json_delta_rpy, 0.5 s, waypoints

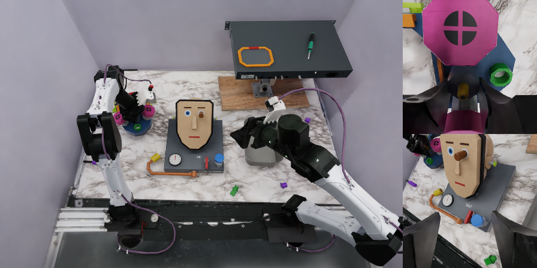R 222 -102 291, 74 57 -36, 42 -80 -43, 70. L 412 326 102, 9 -36 -93, -95 -30 2, 36. Camera -164 42 956, 49 -1 -87, -1 -100 1

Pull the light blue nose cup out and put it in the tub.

{"right": {"position": {"x": -6.2, "y": 33.7, "z": 32.1}, "rotation": {"roll": 15.7, "pitch": 1.2, "yaw": 14.5}}, "left": {"position": {"x": -76.0, "y": -31.4, "z": 65.7}, "rotation": {"roll": -11.3, "pitch": -9.8, "yaw": -2.8}, "grip": 0.21}}
